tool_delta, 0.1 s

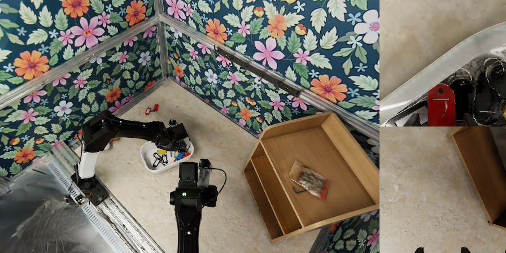R 80 796 242, 50 82 30, 86 -43 -27, 33. L -95 985 544, 6 93 36, 98 1 -18, 34. Camera 1010, 0 83 56, 100 0 0

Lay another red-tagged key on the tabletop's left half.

R500500500500500500501 L498499503499499499499
